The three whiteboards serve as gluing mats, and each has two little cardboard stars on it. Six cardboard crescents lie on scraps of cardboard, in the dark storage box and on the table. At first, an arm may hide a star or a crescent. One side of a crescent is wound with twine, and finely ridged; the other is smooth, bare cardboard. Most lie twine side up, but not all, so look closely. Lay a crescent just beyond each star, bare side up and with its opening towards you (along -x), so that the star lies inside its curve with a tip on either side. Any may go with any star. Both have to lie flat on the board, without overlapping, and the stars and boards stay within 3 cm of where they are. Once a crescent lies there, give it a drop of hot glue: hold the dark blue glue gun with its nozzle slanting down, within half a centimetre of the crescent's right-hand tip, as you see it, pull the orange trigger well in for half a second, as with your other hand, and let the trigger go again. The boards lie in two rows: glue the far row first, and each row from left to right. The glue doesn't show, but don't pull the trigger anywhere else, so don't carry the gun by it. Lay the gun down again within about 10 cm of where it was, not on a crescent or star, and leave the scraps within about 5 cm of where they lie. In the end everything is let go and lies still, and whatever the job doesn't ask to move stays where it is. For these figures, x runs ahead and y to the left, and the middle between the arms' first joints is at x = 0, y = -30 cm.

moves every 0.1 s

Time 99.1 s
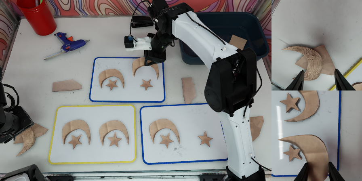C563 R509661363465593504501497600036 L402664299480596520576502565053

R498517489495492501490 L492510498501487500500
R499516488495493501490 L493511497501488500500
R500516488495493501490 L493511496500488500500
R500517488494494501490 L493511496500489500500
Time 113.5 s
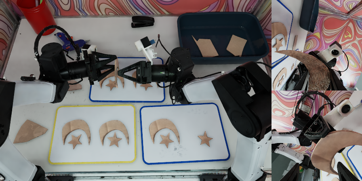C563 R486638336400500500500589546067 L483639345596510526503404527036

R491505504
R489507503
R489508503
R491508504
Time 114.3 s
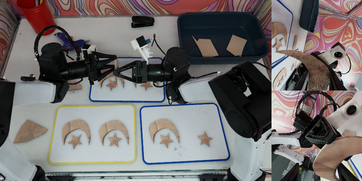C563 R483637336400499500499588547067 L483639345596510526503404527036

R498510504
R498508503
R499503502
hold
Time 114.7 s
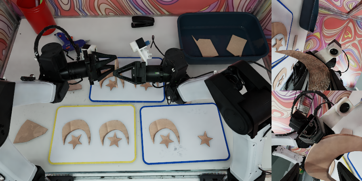C563 R482640336400500501500590544067 L483639345596510526503404527036

R500497500
R500498500
hold
hold
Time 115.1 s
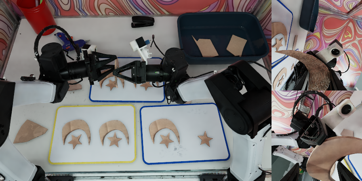C563 R482639337400499501500589545067 L483639345596510526503404527036

hold
R500501500500500500463
R500501500500500500463
R500501500500500500481
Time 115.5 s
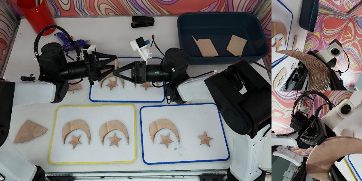C563 R482639337400499501500589545041 L483639345596510526503404527036

R500500499500500500490
R500500499500500500490
R500500499500500500490
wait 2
L499501501499500500523
L498501501499500500523
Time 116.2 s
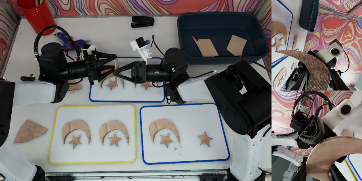C563 R482639337400499501500589545041 L483639345596510526503404527042

R506501500 L493501501499500500516
R512501501 L489501500
R523502500 L480501501
R531503498 L474501501
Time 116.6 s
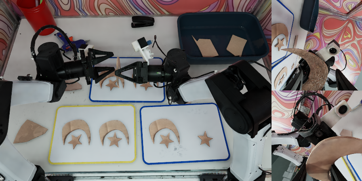C563 R485641337400499502500589545041 L479639346596510526502404527058

R537502494498502496490 L473503504497497502500
R537497489497503494490 L475505507495495504500
R535493483494506490490 L478508511491491506500
R533494483492508486490 L478509516488488508500
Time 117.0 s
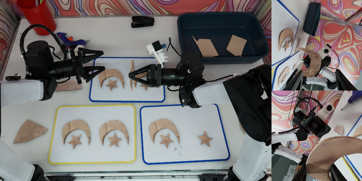C563 R496641334400506508508591540041 L471640348594514532504406533058

R533503483488511483490 L478510522487485509500
R534513484484513480490 L478511526486483510500
R536522483481514478490 L478514527485481510500
R537525482480515478490 L477516527484480511500
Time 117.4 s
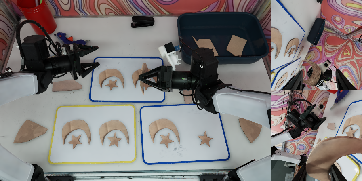C563 R505639330404522519527592529041 L466642355586527542506411544058

R537526480479515478490 L476515527484480511500
R538526477479515478490 L476514527484480511500
R538526476479515477490 L476513527484480511500
R540526474479515477490 L477515527483479510500
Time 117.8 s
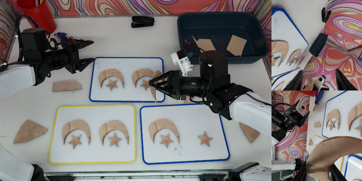C563 R514642326414543528547588509041 L461644362575541553506417556058

R540525474479515477490 L477519526482479510500
R540522474480515478490 L477523526481479510500
R539518474481515478490 L477528526480479510500
R539514475482515479490 L476530525479479510500
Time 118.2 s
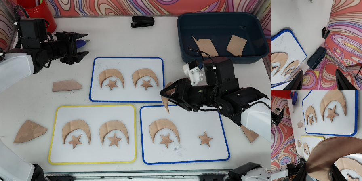C563 R523648320427562529562578489041 L455644370562552559503423564058

R539512476482516480490 L478530523479479510500
R539513474481516480490 L479530522479479510500
R539514473481517480490 L479530520479479510500
R539514473481517479490 L478531519479478510500
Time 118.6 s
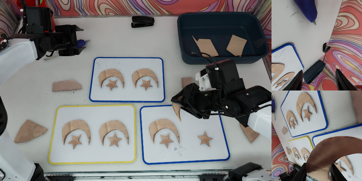C563 R533651314445579528572562469041 L450647379545565561496433574058

R539515473482517479490 L478532518479478511500
R537516473482517479490 L478533517479478511500
R536519473482517480490 L478534516479479511500
R534521474482517480490 L478535514478479511500
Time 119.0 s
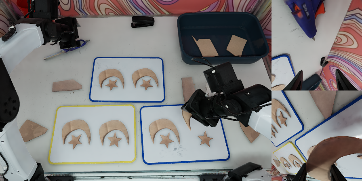C563 R543657308468592521576539447041 L445651389527578557486444582058

R526515480486512485490 L482531505482484508500
R522517482487511485490 L484532501483484508500
R519516484488511486490 L485532498483485508500
R517517485488511486490 L487530503484486508500
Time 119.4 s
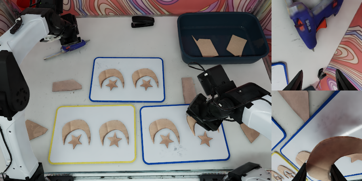C563 R548663305482597514574523437041 L442655393514585551478452585058

R515512486490509490490 L490527500487489506500
R513510488492508491490 L491528495487490506500
R511508489492507491490 L492528493488491506500
R510510488491506491490 L493527497489491506500
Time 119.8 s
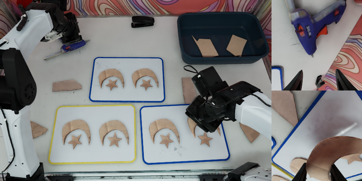C563 R549667304490599509571514431041 L440657395508588547473456586058

R509510489492506491490 L494527496489492505500
R509507491493506492490 L493527496489492505500
R508506491493506492490 L493526496489492505500
R508505492493506493490 L493526495489493505500
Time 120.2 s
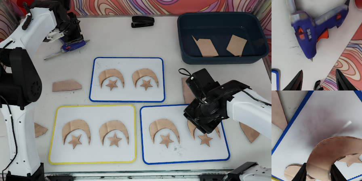C563 R550670303496600504569506428041 L440660396503590544470459586058

R508502493495505494490 L495524493490494505500
R508499493496504496490 L495523491491496504500
R507497493497502496490 L496521491492497504500
R507497493497502497490 L496519492493497503500
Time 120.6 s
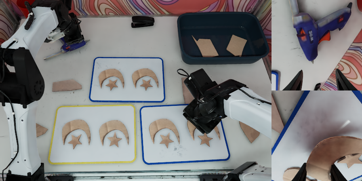C563 R550671303497600503567504426041 L439661396502591541469461587058

R507497493497501497490 L496519493494497503500
R506497492497501497490 L496519494494497503500
R505497494497501497490 L497517495495498503500
R505498494497501498490 L498512496496499502500
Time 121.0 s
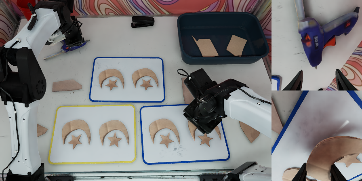C563 R551671303499600502567502426041 L439665395499593537468465588058

R504498495 L499504498
R503500496 L499498500
R501500498 L500496501
hold
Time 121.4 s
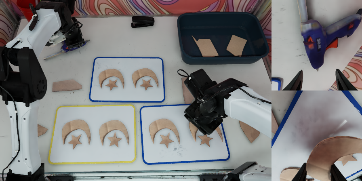C563 R552670301500600500567500425041 L438666394498593536468465588058

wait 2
R500506501502501501490 L500505503
R500511501502503501490 L500511506
R500512501502503501490 L500512506
R500513499 L499515507501499499500
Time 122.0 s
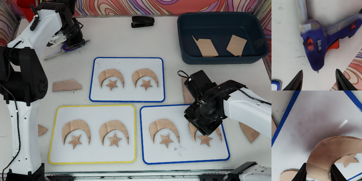C563 R552672301500600501565501424041 L438668395498593536468466588058

R500512500 L499514507
R500513499 L498514508
R501513499 L498516507
R501512498 L498515505
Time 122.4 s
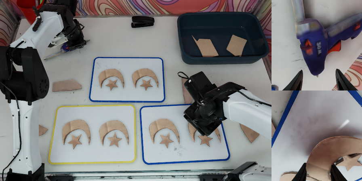C563 R551673302499600502565503424041 L439670396498593536468465588058

R501512498 L499513505
R501511498 L499511506
R502512497 L499511507
R502511497 L499509506
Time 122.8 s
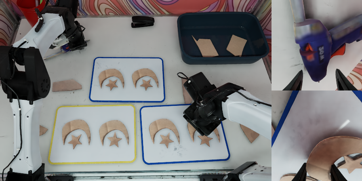C563 R551674302499600503565503424041 L439673397498593536468466588058

R502510496 L499506505
R501508497 L500503505
R502508496 L500502505
R502508496 L499502504
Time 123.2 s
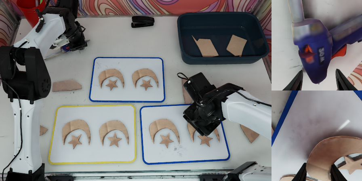C563 R551675302499600503565503424041 L439674397498593536468465588058

R502508496 L499503504
R501507497 L500503503
R501504499 L500503501
hold
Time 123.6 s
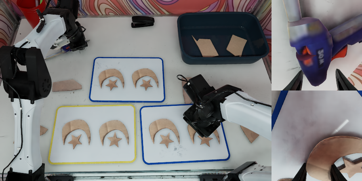C563 R552677301499600502565502424041 L439675398498593537468465588058

hold
hold
hold
hold
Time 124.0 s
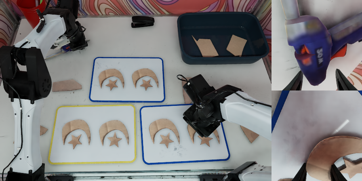C563 R552677301499600502565502424041 L439675398498593537468465588058

hold
R500500499500500500514 L498502498499499500486
R500500499500500500508 L497504496499499501486
L497505496499500501487
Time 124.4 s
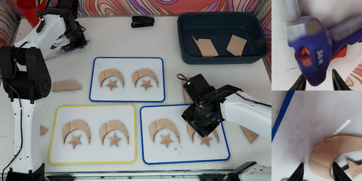C563 R551677302498600503564503424050 L439675398498593537467465588043

R502500497 L498506497499500501494
R501500498 L498503498500500501492
R501500498 L498504498500500501495
R501500498 L498503498500500501463
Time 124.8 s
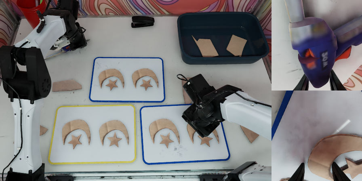C563 R551677302499600503564503424048 L439676398499593537467465588035

R501500498 L498503498500500501465
R501500498 L498503498500500501466
R502500498 L498503498500500501466
R502500498 L498503498499500501466
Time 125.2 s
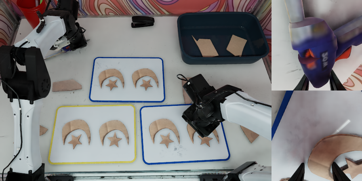C563 R551677302499600503564503424048 L439676398499593537467464587035

R501500498 L498503498
R501500498 L498503498
R501500498 L498503498
R502500498 L498503498
R501501498 L498503498
L498502498
L498503498
L498503498
L498502498
L498502498
L498502498
L498502499
L499502499
L498502499
L499502499
L499502499
L499502499
L499502499
L499502499
L499502499
R498493503503499501500 L499494500501499500490
R497486506507499503500 L499487502503499500490
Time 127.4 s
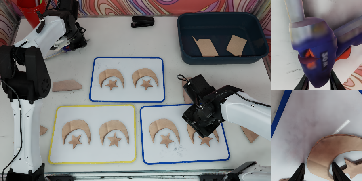C563 R552677302499600503564503424048 L439676398499593537467464587035

R495473511513500507500 L499475503505499500490
R490460519519500510500 L500463505507500499490
R483453530518497513500 L506455499507503502490
R479454535513494514500 L513446493507507504490
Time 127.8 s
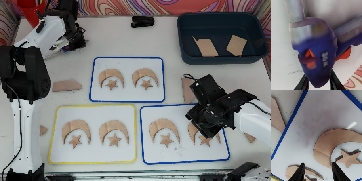C563 R551669302494599513564514425048 L438676396496593536469465588035

R473460543509492515500 L522443485508513508490
R467463549508490516500 L530441483510517509490
R470473540506490514500 L533442492513517507490
R468474541506489514507 L536443496515518506490
